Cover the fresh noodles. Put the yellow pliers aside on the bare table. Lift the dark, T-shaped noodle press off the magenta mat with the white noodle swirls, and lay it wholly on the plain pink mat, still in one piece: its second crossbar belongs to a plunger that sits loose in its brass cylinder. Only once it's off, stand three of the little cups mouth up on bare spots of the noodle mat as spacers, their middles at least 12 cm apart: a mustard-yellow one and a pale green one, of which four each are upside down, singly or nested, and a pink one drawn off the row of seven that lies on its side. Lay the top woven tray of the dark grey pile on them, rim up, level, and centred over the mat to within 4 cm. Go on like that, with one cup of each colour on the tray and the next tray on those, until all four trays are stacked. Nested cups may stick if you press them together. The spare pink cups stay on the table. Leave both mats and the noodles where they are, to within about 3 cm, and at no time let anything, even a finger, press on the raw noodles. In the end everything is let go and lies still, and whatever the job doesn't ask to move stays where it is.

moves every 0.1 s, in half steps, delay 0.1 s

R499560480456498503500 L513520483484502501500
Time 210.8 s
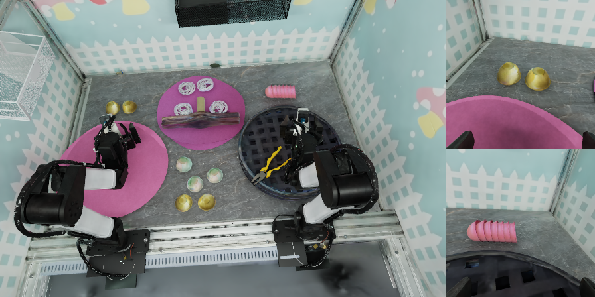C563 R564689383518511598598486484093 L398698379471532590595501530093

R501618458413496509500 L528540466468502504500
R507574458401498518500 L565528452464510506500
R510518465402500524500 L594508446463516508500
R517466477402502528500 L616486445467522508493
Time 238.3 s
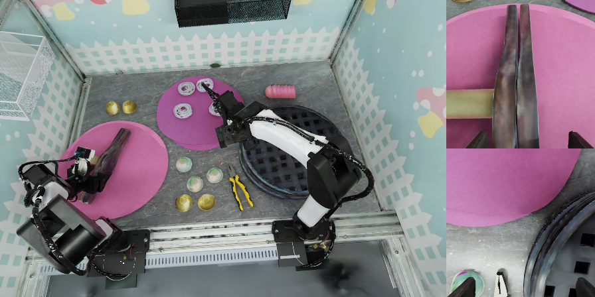C563 R499694363492594533595497531087 L385703341522567571595501469069

R373548442481484489500 L491458475490496499500
R375548444481482489500 L504492474484496493500
R375548442481482491500 L507508478485498491500
R391544445483484491500 L509514481484498493500
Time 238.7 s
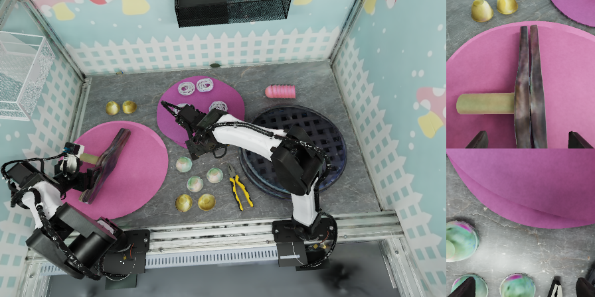C563 R475701355491596526590497543087 L383696340520566572595504470069

R405538450485486491500 L505514484486498495500
R430530462487490491495 L503512486486496495500
R446526471488492493495 L501512486486496497500
R477522479491496491500 L501512488488496497500
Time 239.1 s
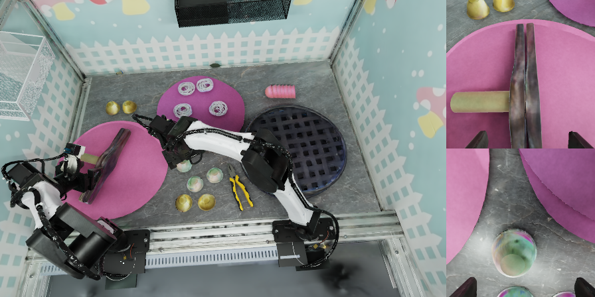C563 R458705351489597521586499550082 L384696339522567571595501469069

R499518482493498492500 L497510490490496499500
R513514483493500492500 L496510494492498500500
R513512485495500492500 L496506496
R513512487495500492500 L498504498
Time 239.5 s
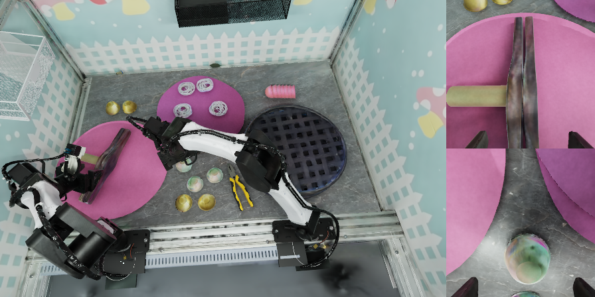C563 R457706350489597520586500551082 L384697338522570568596499470069

R513512487495500492500
R511512489494500494500
R507510490496500494500
R502508494
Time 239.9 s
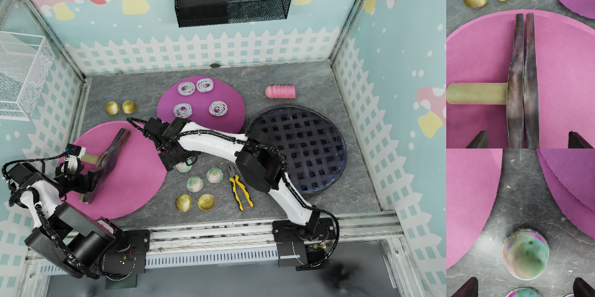C563 R458706349491598518586498551082 L384697338521570568596499471069

R500506496
hold
R498494504
R498494504
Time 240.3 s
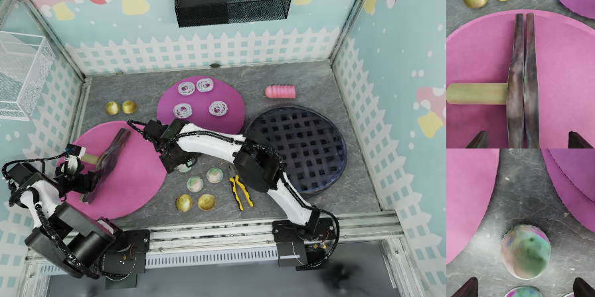C563 R459708348493598517586497551082 L384697338521570568596499471069

R498496504
R500496504
R500496504
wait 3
R493512510502502504500
R485524519504502506500
R489542517502502504500
R495562512
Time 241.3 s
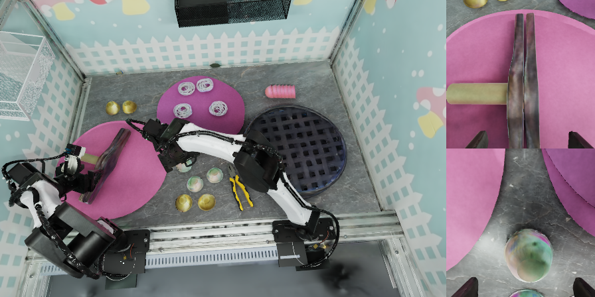C563 R456708349490598519586499551082 L384697338521570568596500471069

R504566504
R508560502498502496500
R506544502
R506534502
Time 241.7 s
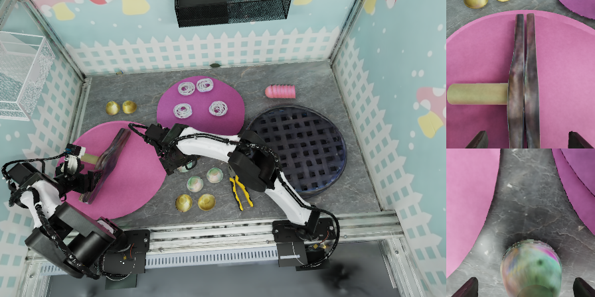C563 R457715349491598518586498551082 L384697338521570568596500471069

R508528502
R508522502
R506516504
R506516502
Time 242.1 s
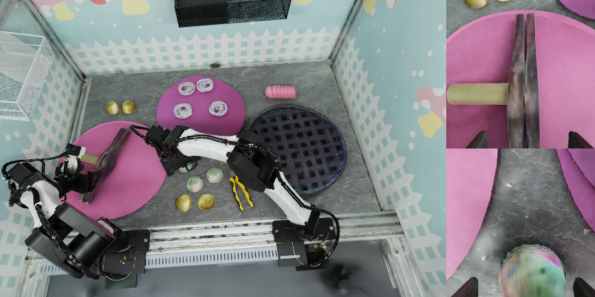C563 R457717349491598518586498551082 L384697338521570568596500471069

R508516502498502498487
R508514502498502498487
R504510502498502498481
R502508500498500498487
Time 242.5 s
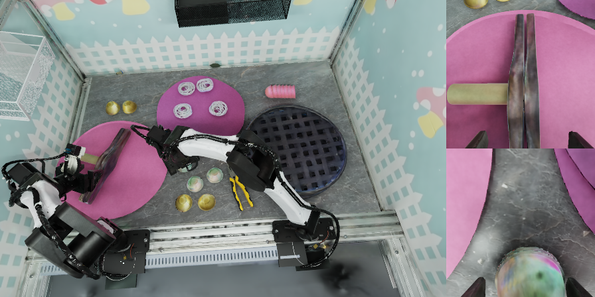C563 R457718350492598518586498550064 L384697338521570568596500471069

R500504498498500498481 L506502496498498494500
R498502498500500500487 L512502495497496488500
R506502494498500496488 L530494494492490469500
R513504491497500492488 L549484493487486451500
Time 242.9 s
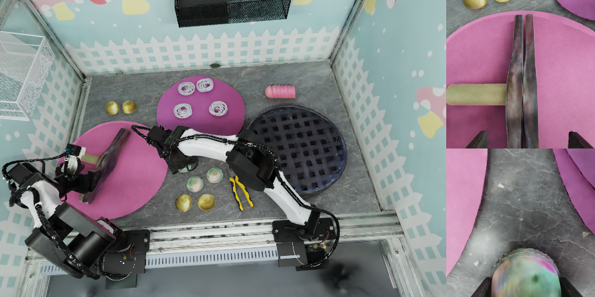C563 R458718350492598518586498550057 L385697337523570568596496471069

R521484487495500490489 L570464496478482431506
R529464484493500486490 L580444503475480416506
R480416499497500510490 L592432506466478406508
R423370515504502538490 L600434500456476399505
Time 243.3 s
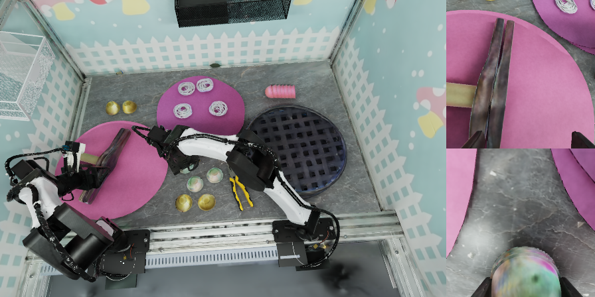C563 R460716349496599515586496550057 L395692338540565564591464480076

R424338525506512570490 L615442491444476396507
R456324525502520592490 L621446487438478398505
R499326524498526604490 L625452484430478401507
R498312532501530620490 L623454484424478405505
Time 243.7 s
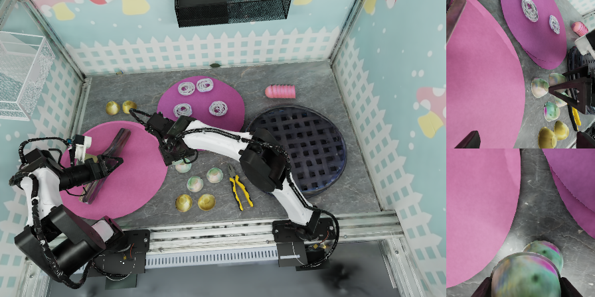C563 R456700351468593517588523541057 L414685337566555552564424500084

R484308537506530629490 L621452487417482411506
R480312533508528633490 L621454489411486414500
R486322527508526629490 L610442511403494422500
R497324524510526627490 L598430532398498430500
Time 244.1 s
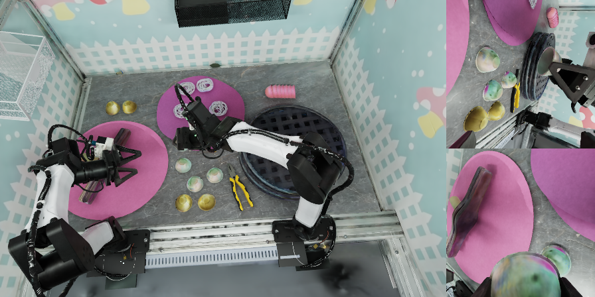C563 R461684356430566528571566522057 L434679334585541533530411533089

R501340518511522613490 L577408581402500440500
R505352514512518599490 L565394618409500448500
R502374508513512577490 L558402626426500459500
R502392502512508561490 L559416614442502466500
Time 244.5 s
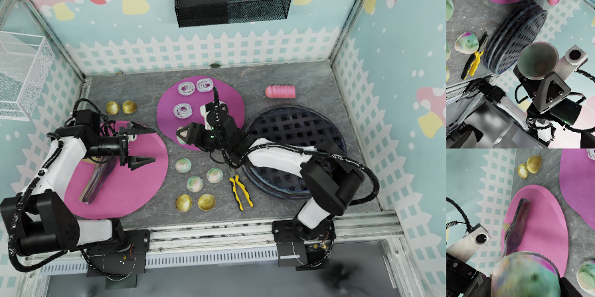C563 R463677358415536538543589512057 L446665350595528515510428568089

R498402500515504545490 L557450556459504479500
R500410500516500533490 L553474513471504486500
R500418500516500525490 L534488494480502493500
R500428498515500519490 L518492497488498497500
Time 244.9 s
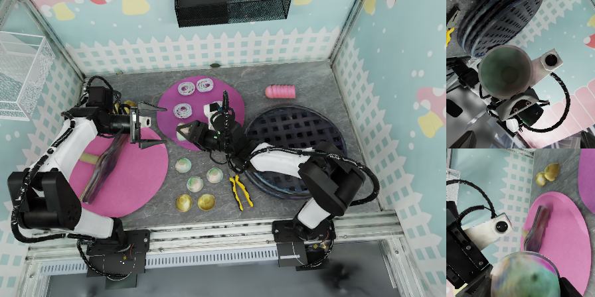C563 R462673359412526540533594511057 L455661355598521507507439579089

R502434496515498517490 L506490504494498498500
R502438494515498517490 L502494504
R502444496513498515490
R500464496509498509490
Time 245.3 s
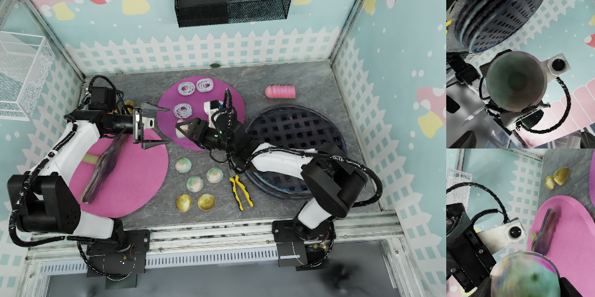C563 R462666359411518541527595516057 L456659355598520507506440580090

R500488498
hold
R500506500
R500506500
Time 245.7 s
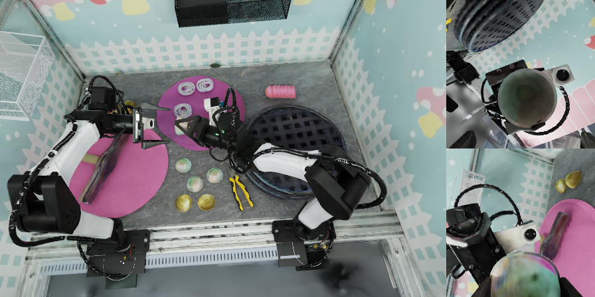C563 R462664359410516541525595517057 L456659355598520507506441581090

R500506500
R500506500
R500506500
R500506500
R500506500
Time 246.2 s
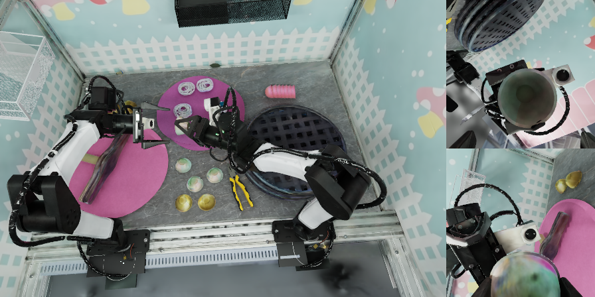C563 R462664359410516541525595518057 L456659355598520507506441581090

R500506500
R500506500
R500504500
R500504500
R500504500
hold
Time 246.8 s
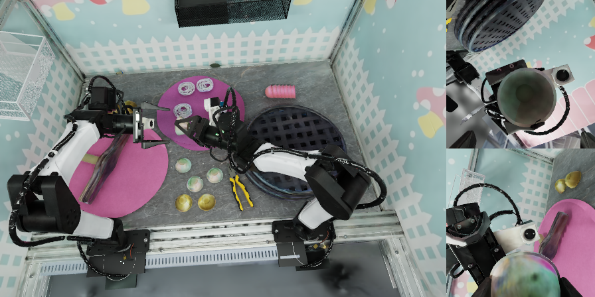C563 R462664359410516541525595518057 L456659355598520507506441581090

hold
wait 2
L513498513504496502500
L529494524508492502500
L543512523506494502500
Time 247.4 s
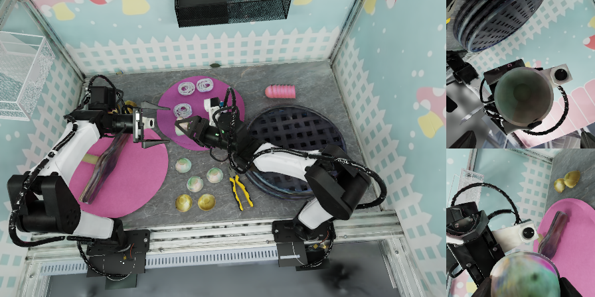C563 R463665359410517541526595518057 L457659356598520508505440580090

L551530519504496504500
L539538524500496504500
L524540528498494504500
L510532529498492504500
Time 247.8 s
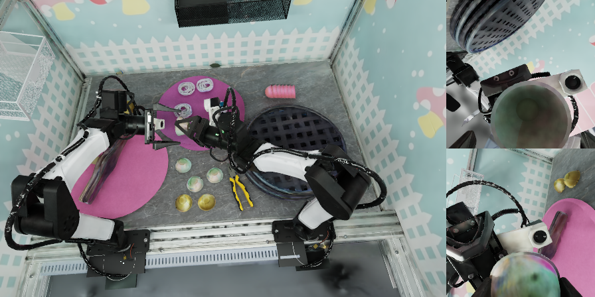C563 R463665359410517541526595518057 L465662356598519505508440580090

L503528524498492504500
L499522518500494504500
L499520516500494504500
L499520514498494504488
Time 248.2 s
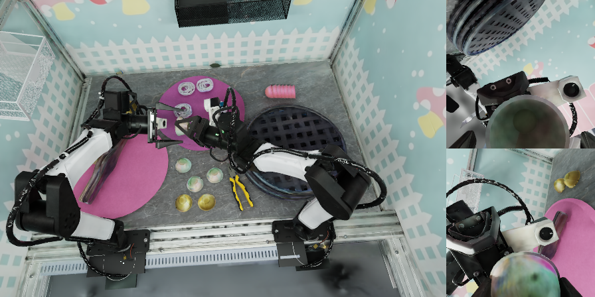C563 R463665359410517541526595518057 L465663357598519506507440580090

L499522514498496504488
L497520512498496504478
L500514508498498504484
L500504504500498502477
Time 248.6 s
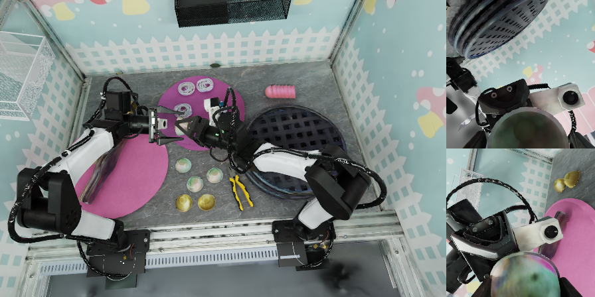C563 R463665359410517541526595518057 L465665359597521508506442581064

L500500500502500500485
L500500500502500500490
L500500500502500500491
R500500500500500500514 L500500500502500500491
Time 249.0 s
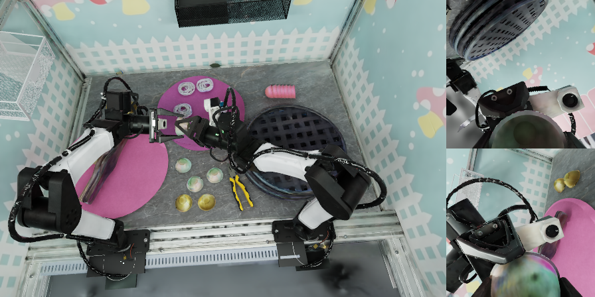C563 R463665358410517541526595518057 L465666359597521508506442581059

R500500500500500500506
R500500502500500502520
R500500502500500500514
R500502500498500500509 L499504490500504500490
